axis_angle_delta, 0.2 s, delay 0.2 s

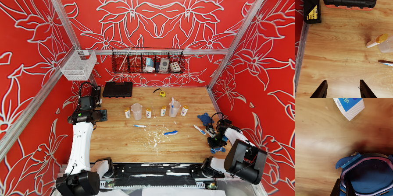R 151 -383 26, -2 2 -100, 18 -98 -2, 10. L 272 350 229, 56 6 -83, 9 -100 0, 49. Camera -128 62 873, 65 0 -76, 0 -100 0

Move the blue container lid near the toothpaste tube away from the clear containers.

right position: 0.3 -0.2 -0.6; rotation: -0.60 -0.72 0.35 1.5; gripper: 0.7
left rotation: 0.18 -0.93 -0.32 0.1; gripper: 5.0
